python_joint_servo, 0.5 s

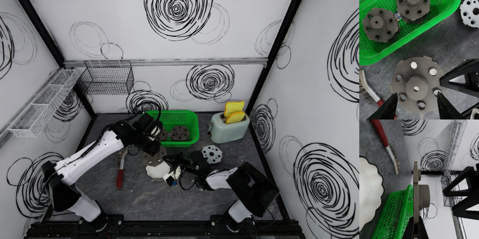R joints 40 87 24 55 -27 -91, 251 11 157, 38 92 -13, 9 10 99, 6. L joints -44 90 90 -67 -4 -10, 274 66 220, 33 -22 -92, -54 -84 1, 56. Camera -148 -69 882, 67 1 -74, 0 -100 -1
right.servo_j([0.699, 1.519, 0.423, 0.952, -0.467, -1.581])
right.gripper.move(0.006)
left.servo_j([-0.760, 1.577, 1.575, -1.164, -0.067, -0.170])
left.gripper.move(0.056)

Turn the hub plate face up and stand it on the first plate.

right.servo_j([0.693, 1.489, 0.432, 1.032, -0.487, -1.457])
right.gripper.move(0.000)
left.servo_j([-0.735, 1.360, 1.416, -1.192, -0.146, -0.297])
